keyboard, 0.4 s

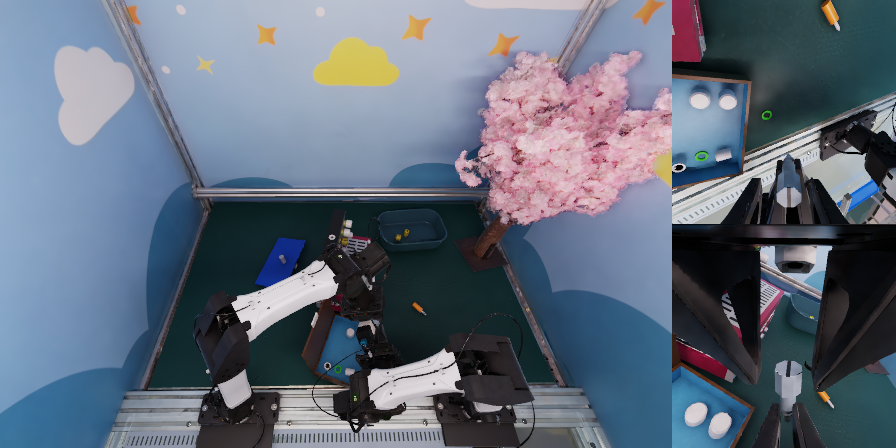R 119 757 285, 10 21 97, 90 -43 0, 10. L 104 729 305, 41 90 -11, 90 -42 -8, 36. Camera 903, 1 76 65, 100 -1 0

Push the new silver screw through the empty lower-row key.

R> x10 L> r1 x26
